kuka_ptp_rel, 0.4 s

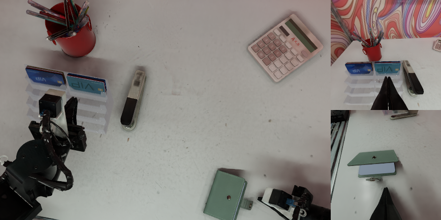R joints -16 84 22 -34 -51 -94, 176 -218 25, 16 76 -63, 97 -24 -5, 0. L joints -29 54 14 18 -26 -9, 298 225 145, 93 -1 -35, -2 -100 -2, 0. Camera 158 -5 817, 23 6 -97, 18 -98 -1

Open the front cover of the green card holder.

R: PTP_REL {A1 0.32, A2 1.40, A3 -0.81, A4 3.07, A5 -0.69, A6 0.92}
